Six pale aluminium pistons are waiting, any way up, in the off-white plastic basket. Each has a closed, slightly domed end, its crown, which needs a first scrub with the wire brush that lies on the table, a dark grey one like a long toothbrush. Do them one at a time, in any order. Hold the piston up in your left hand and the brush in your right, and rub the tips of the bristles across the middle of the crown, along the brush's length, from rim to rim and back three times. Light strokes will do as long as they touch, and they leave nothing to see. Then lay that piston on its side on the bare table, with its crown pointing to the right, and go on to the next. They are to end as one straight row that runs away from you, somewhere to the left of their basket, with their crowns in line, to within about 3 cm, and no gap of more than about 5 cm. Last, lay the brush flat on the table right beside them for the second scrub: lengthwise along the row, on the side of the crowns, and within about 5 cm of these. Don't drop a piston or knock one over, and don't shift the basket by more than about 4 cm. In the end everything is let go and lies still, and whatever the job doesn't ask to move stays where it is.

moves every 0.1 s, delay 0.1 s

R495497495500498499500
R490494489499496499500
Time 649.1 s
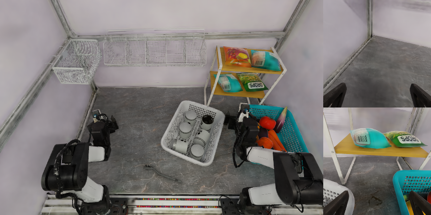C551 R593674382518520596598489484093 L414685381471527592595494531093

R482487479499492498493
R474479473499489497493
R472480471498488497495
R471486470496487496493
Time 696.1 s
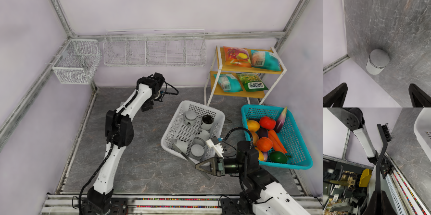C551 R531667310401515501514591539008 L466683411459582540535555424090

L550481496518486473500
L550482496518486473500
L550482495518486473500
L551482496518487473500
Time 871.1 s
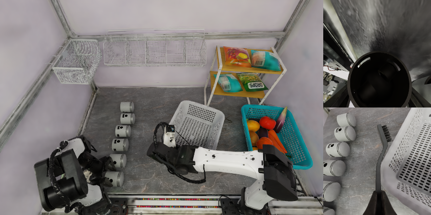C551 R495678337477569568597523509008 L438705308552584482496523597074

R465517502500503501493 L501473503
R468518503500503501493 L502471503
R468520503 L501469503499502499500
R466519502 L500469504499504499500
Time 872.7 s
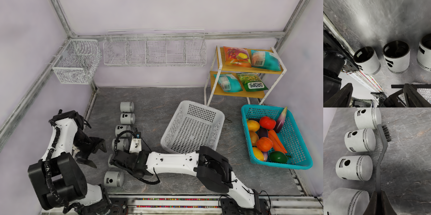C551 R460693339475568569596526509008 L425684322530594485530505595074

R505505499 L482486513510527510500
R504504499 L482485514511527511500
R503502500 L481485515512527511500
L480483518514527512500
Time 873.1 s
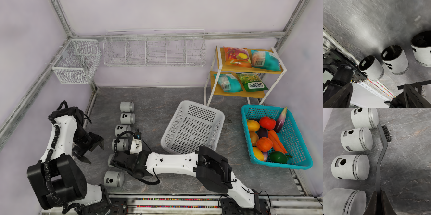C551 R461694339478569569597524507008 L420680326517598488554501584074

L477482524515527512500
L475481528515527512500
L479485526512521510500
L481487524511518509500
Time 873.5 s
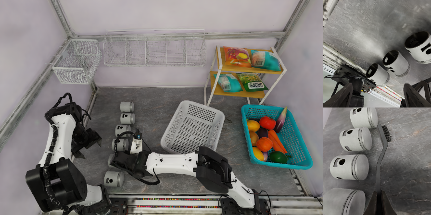C551 R461694339479569569597523507008 L416676330507600496571498570074

L482489523509515507500
L482489523509513507500
L483489523508512506500
L484491521508510506500
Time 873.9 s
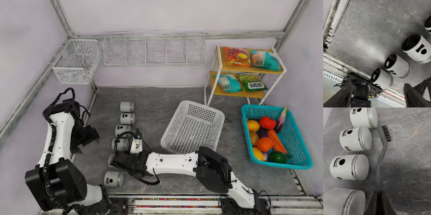C551 R461694339479569569597523507008 L413674334503600500580498560074

L485492519507508505500
L486492519507507505500
L486492520507507505500
L485491520508507506500
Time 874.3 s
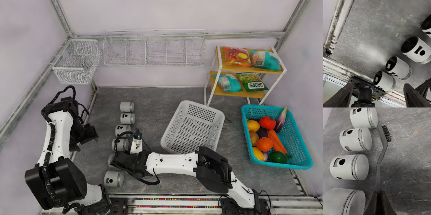C551 R461694339479569569597523507008 L411673336502600502584497555074

L486492518507506505500
L488493516506505505500
L490493515506504504500
L490494515506503504500
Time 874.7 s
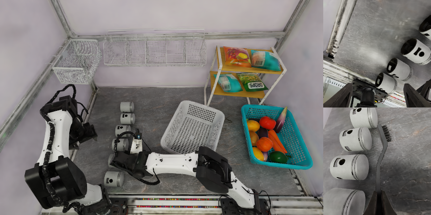C551 R461694339479569569597523507008 L410672337501600504586498552074

L491494515506502504500
L491494515506502504500
L492495512505502503500
L494497508503501502500
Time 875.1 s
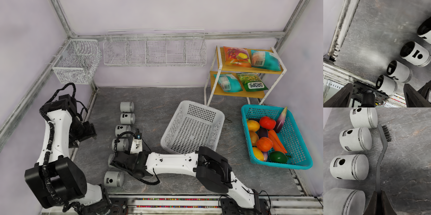C551 R461694339479569569597523507008 L409671339499600507586498550074

L497499504
hold
hold
hold
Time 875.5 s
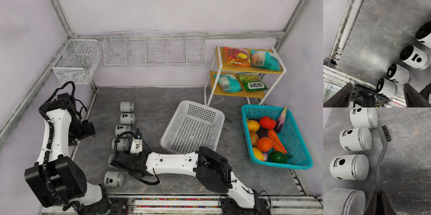C551 R461694339479569569597523507008 L408671341497600509587498550074

hold
R498504504500500502493
R496509507500500504493
R493519513499500507493
R493528517498499508493
R494529517498499507493
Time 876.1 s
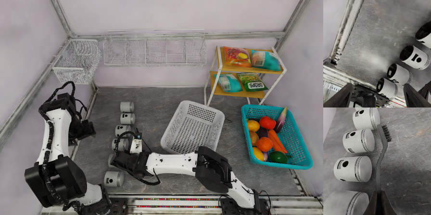C551 R460695340475566570596529507008 L408670341497600509587498550074

R493531513498498506493
R491528507498497505493
R491525504498496504493
R492523503497496503493
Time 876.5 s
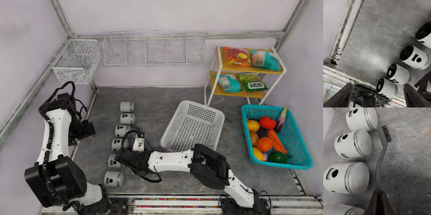C551 R459702345472565571594535505008 L408670341497600509587498550074

R495519502497497502493
R497519501497497500493
R499520499498497499493
R500522498498497499493
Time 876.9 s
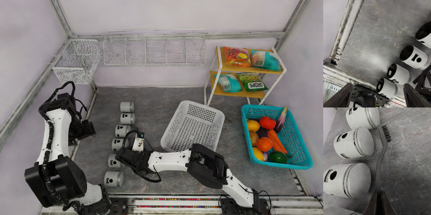C551 R458704347469564571592538506008 L408670341497600509587498550074

R501523498498497498493
R501522498497497498493
R500520498497498498493
R500517498498498498493
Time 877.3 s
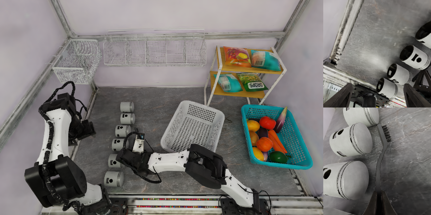C551 R458706346469564571592538506008 L408670341497600509587498550074

R501516498498498498493
R500514498498498499493
R500512498498498499493
R501512498498498499515
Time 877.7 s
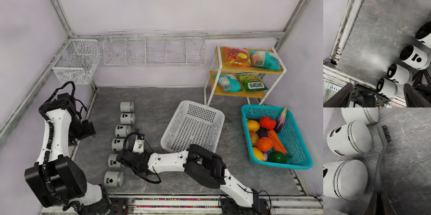C551 R458707346469564571592538506008 L408670341497600509587498550074

R501513498498498498515
R502512498498498498512
R501510498498498498500
R502507499
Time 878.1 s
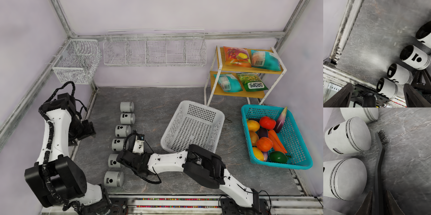C551 R458709346469564570592538507021 L408670341497600509587498550074

R501503500
hold
hold
hold
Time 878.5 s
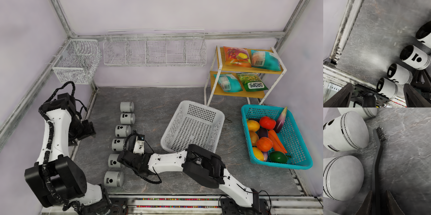C551 R458711346469565569593537507021 L408670341497600509587498550074

hold
R501496500
R503493500
R507484501
R510474501
R517462500
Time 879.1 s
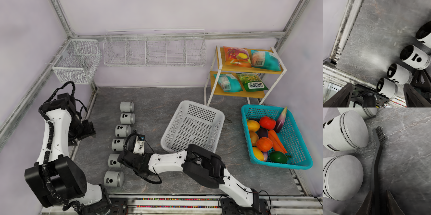C551 R459711346469566569593537507021 L408670341497600509587498550074

R521452500
R527440499
R532435497501500503500
R539435494
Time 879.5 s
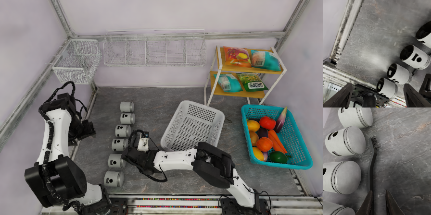C551 R466702346470566568593535507021 L408670341497600509587498550074

R543436493
R544439494
R544442496
R536458498
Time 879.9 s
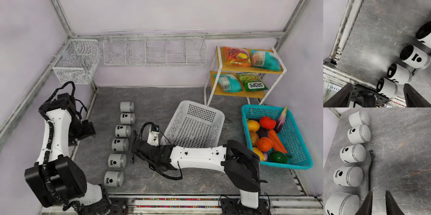C551 R478684344468565569592538507021 L408670341497600509587498550074

R528474499
R520488498
R516493498
R512490498
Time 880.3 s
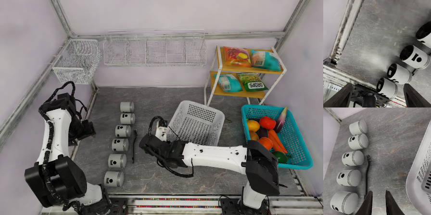C551 R485677344469565569593537507021 L408670341497600509587498550074

R509489498
R507490499
R507494499
R505492500501500503500
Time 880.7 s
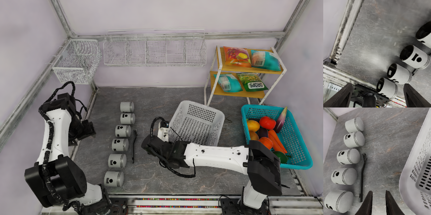C551 R488679344471567568594534507021 L408670341497600509587498550074

R502487500501500504500
R499482500501500505500
R499481501502500505500
R499481501502500505500
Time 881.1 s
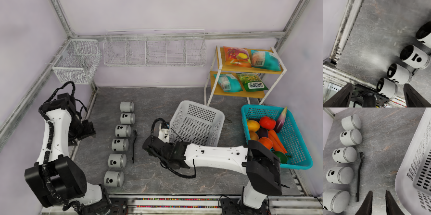C551 R489681343471568567594533507021 L408670341497600509587498550074

R499481501502500505500
R499483501501500505500
R499490501501500503500
R499496500
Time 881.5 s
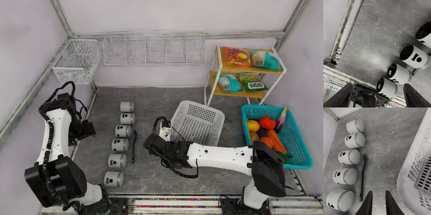C551 R489677343469566568593537507021 L408670341497600509587498550074

hold
hold
hold
hold
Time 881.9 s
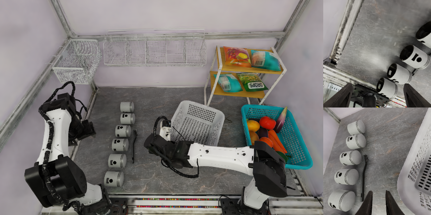C551 R489676344468565569593537507021 L408670341497600509587498550074

hold
hold
hold
hold
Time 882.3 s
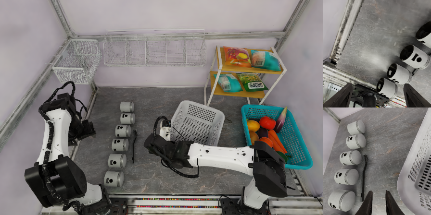C551 R489676344468565569593537507021 L408670341497600509587498550074

hold
hold
hold
hold
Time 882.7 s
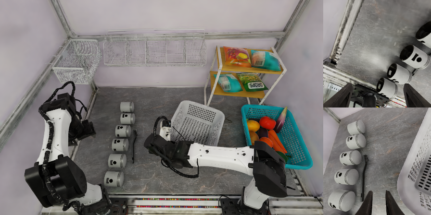C551 R489676344468565569593537507021 L408670341497600509587498550074

done
